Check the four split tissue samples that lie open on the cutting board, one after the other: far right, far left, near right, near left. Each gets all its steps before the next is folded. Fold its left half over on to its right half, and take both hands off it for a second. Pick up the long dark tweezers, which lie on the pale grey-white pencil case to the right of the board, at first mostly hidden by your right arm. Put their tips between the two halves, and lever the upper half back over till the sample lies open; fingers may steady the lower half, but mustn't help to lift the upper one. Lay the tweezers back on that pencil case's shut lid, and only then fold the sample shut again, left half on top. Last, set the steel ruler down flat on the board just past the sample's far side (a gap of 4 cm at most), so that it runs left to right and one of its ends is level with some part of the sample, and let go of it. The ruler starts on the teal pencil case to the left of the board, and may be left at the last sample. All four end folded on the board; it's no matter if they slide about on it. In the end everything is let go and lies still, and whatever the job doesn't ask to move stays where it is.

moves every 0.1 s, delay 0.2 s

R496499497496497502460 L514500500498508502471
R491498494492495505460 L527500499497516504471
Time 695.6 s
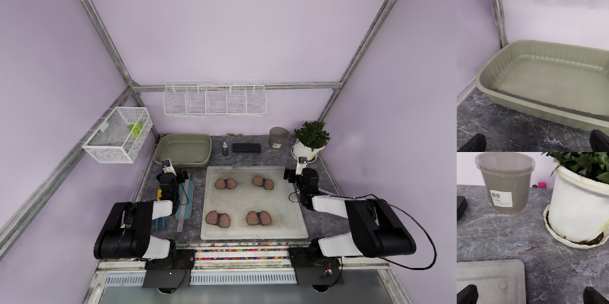C550 R590675364514538591599492489089 L422670361472529592595496530090

R487496492489493507460 L538499499495523505484
R484491493488491508460 L545497498496526506500
R484495492487491508460 L548496498495528507500
R484501489484490509479 L548498498495529507500
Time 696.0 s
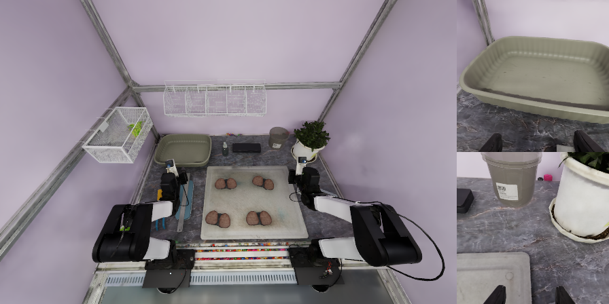C550 R587673362506546588600496496012 L431671360489533594599500512061

R485505486483491509500 L548497498495529507500
R484503486483491509500 L548494500496529507500
R483501486484490509500 L549491501497529507500
R484500486484490509500 L549490501497530507500
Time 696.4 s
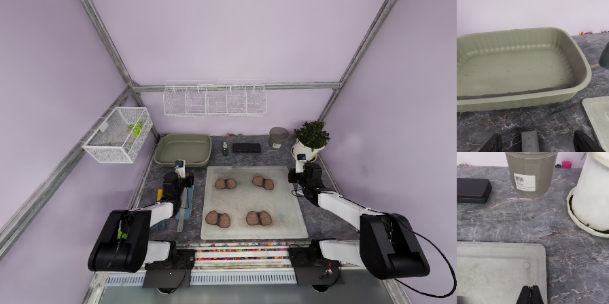C550 R583674360496557582600503503000 L443673359510540591599505488061

R484500485485490510500 L548491500497530507500
R484500485485490509500 L548493499497530507500
R483500484485490509500 L548496497497530507500
R483500485485490509500 L548500496495529507500
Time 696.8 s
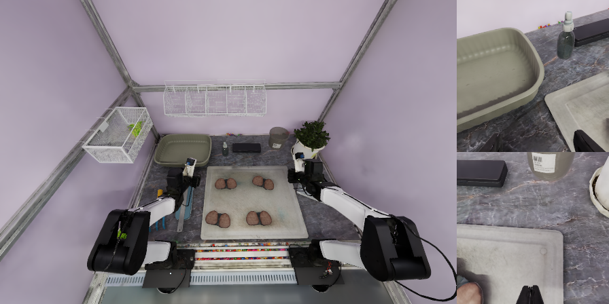C550 R579674357484568572599512511000 L456671359532544584591509460061

R483502485484490509500 L547503495494529507500
R483505484483489509500 L547503495494529506500
R483506483483489509500 L546503495495530506500
R483505483483489509500 L545504493495530506500
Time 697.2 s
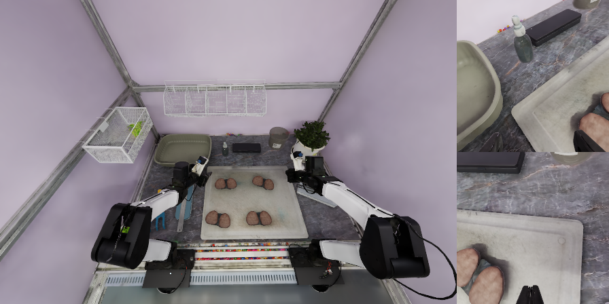C550 R574674355473574561596522516000 L470672359550551570576511437061

R483504482484489509500 L545504492495530506500
R483503483484489509500 L545504491494530506500
R483503482484489509500 L545505491494530506500
R483503482484489510500 L544505490494530506500
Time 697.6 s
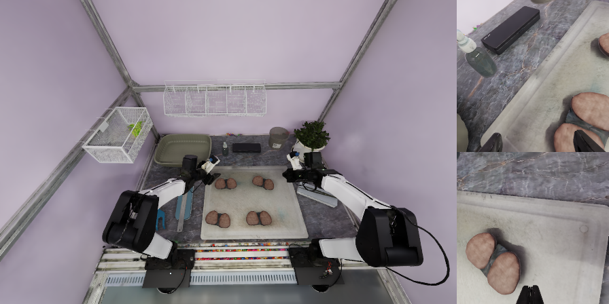C550 R570675352462580547593531521000 L483673359564558551555512418061

R483503482484489510500 L543506488493530505500
R483502481483489510500 L542506486493529505500
R482501481483489510500 L542506485492529505500
R482500481484489511500 L541506484492530506500
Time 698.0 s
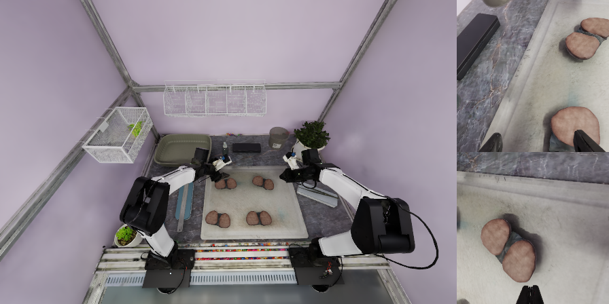C550 R566676349453582532588541524000 L497675360571564529530510405061

R486499483488491509500 L537506484492528505500
R490499485491494507500 L531506483491525505500
R493497488495496505500 L524506482491521504500
R495496492496497504500 L515504483492515502500
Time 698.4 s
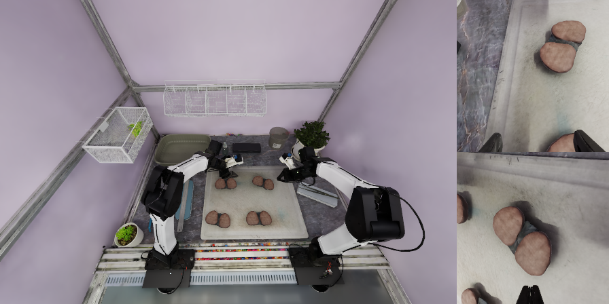C550 R563677346446582520584549525000 L509676360572569508504507400061

R496496494497497503500 L512503484493513502500
R496496494497498503500 L511502486493512501500
R497497495498498502500 L513500489494511500500
R498499496 L512501488494511500500
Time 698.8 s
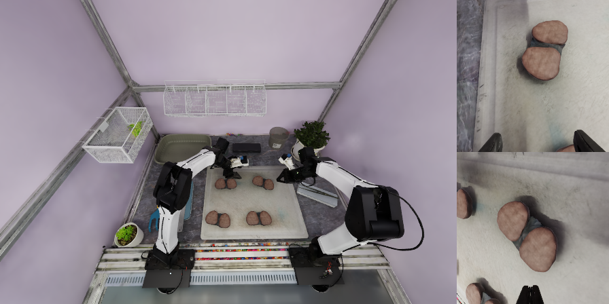C550 R562677345444581518582551526000 L514677358569572496491503400061

R499500498 L511501487494510500500
L511500489494509500500
L511500489494509500500
L509499489494508500500
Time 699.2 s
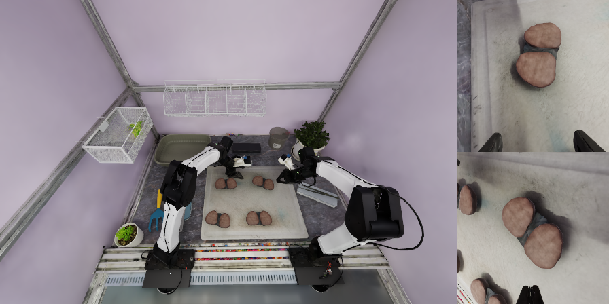C550 R562676344443581516581552526000 L518678358567573489482501402061

L506499489495506499500
L503499489495504499500
L503499491495503498500
L503498492495503498500
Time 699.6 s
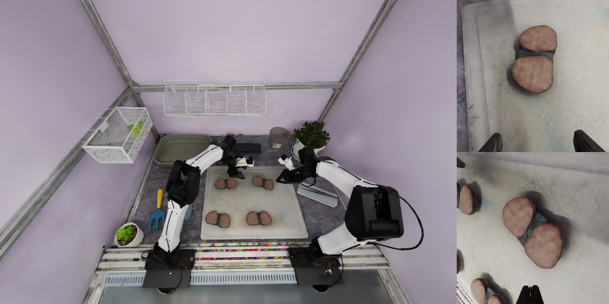C550 R562676344443581516581552526000 L519678357566574486479500402061

L503498492496502498500
L503499494497502498500
L502499495
L501500497
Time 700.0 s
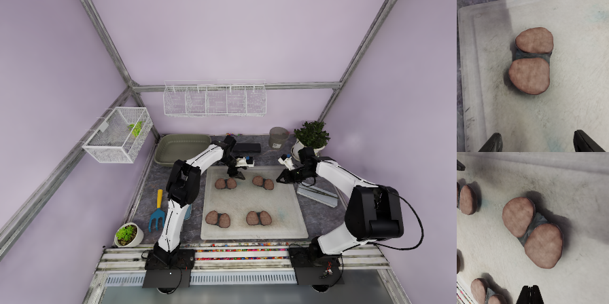C550 R562676344443581516581552526000 L519678357567573483477499403061

hold
hold
hold
hold
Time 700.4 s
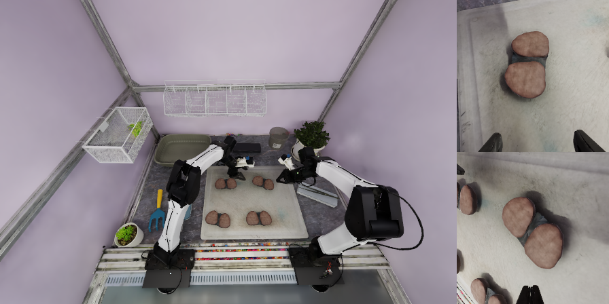C550 R562676344443581516581552526000 L520678356567572482476497403061

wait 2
R495509505 L506514502500499501462
R489518509 L511528503500498501462
R485525512 L515539503500497501480
R486523510 L513538503500496501500
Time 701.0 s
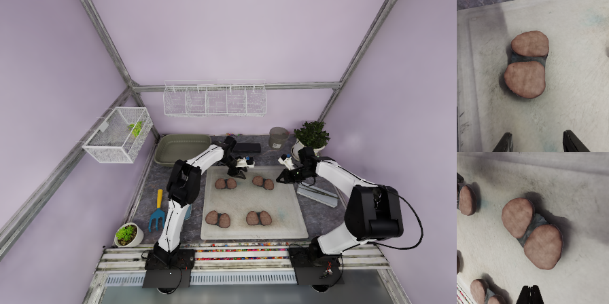C550 R561679346443581516581552525000 L522681355567572481476497403023

R489523505 L512533503500496501500
R493523502 L510526505502496501500
R494523499 L509523505502497501500
R496522498 L507518503501497502500
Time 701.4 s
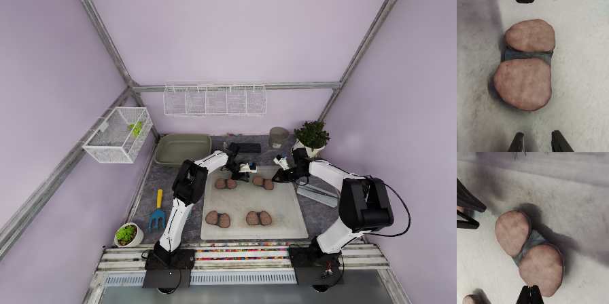C550 R557684349443580517581553526000 L526690355568571481477496403023

R497520497 L504514503501497502500
R499518496 L502509503501497502500
R499516496 L500506503501497502500
R500515495 L499507502501497503500
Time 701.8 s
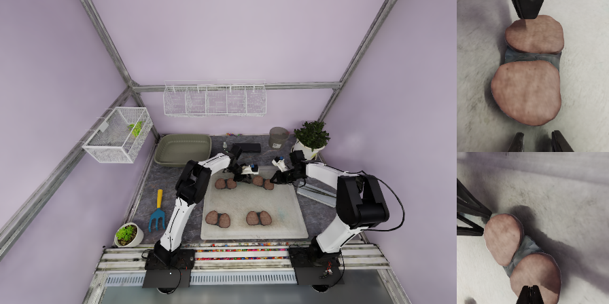C550 R557689349443580517581553526000 L528693355568571482477497403023

R501515494 L498507501500498503500
R503515493 L497507501500498503500
R504515492 L496507501500498503500
R503514492497500499500 L496507501500498503500
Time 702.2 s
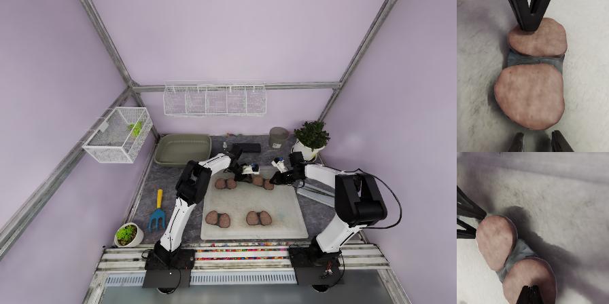C550 R557691350443580518581552526000 L529693355568571482477497403023

R501513491497500499500 L497506501500498502500
R501512491497500499500 L498505501
R501512491497500499500 L499503501
R501512491497500499500
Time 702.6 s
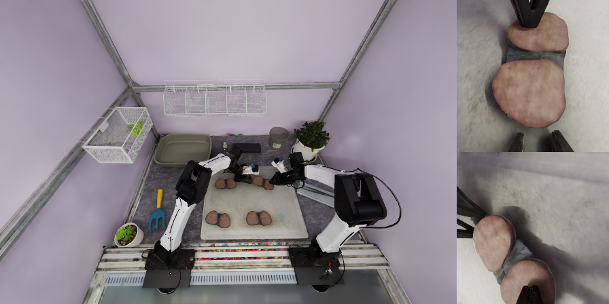C550 R557691350443580518581552526000 L528695355567572483479497402023

R501512491497500499500
R501511491496500499500
R502511491496500499500
R502511491496500499500
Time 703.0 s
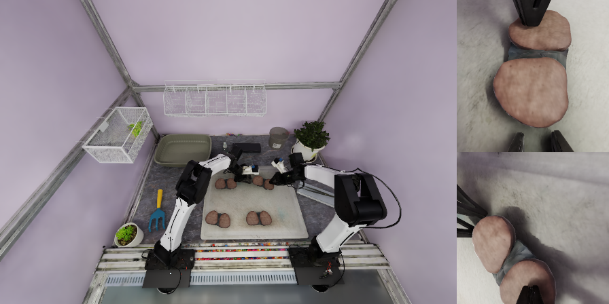C550 R556692350442579519581553527000 L528695355567572484479497402023

R501511491496500499500 L505500498
R501510491496500498500 L511500496
R501510491496500498500 L513499496
R502510491496500498500 L514498496
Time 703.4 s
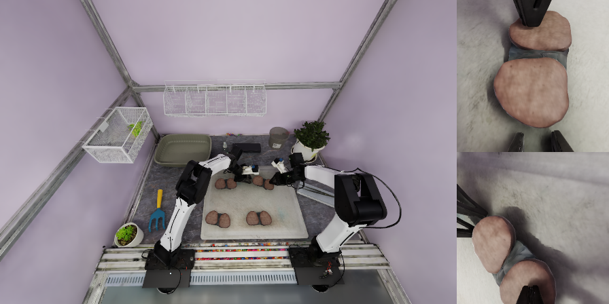C550 R556692350442579519581553527000 L529695355567572484480497402023

R503510491496500498500 L510492498
R503510491496500498500 L507486501
R502510491496500498500 L507479501
R502510491496500498500 L507472501
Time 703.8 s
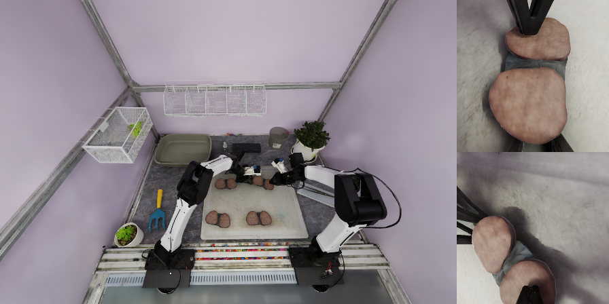C550 R556692350442579519581553527000 L531695354566573483480496402023

R502510491496500498500 L510465500
R503510492496500498500 L513460499502501498500
R502510492496500498500 L520456498502501497500
R502510492496500498500 L525454496503502496500
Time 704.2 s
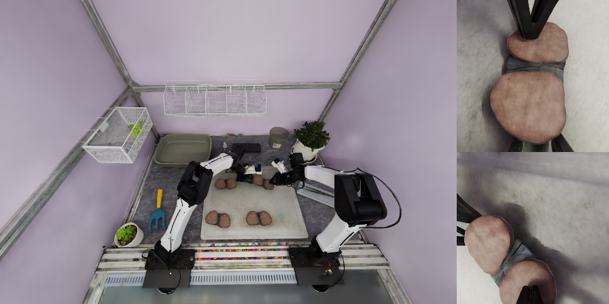C550 R556692350442579519581553527000 L531692354565574483481494402023

R502510491496500498500 L534455494503502495500
R502509492496500498500 L540458491503503494500
R502510491496500498500 L547467487502503494500
R501510491496500498500 L552479484501503495500
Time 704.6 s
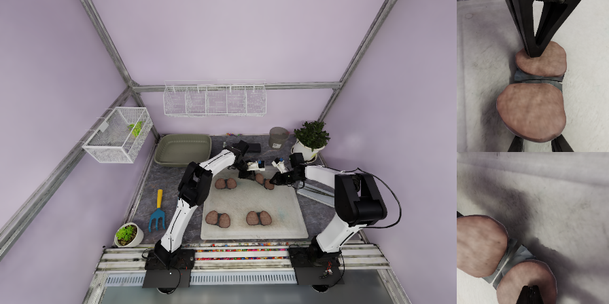C550 R557692350442579520581553527000 L537681355565575486482497402023

R509497489496500498500 L545495484499503497500
R516485488496500498500 L533506488497501500500
R525474485496500498500 L506500498
R532465483496500497500 L487487506
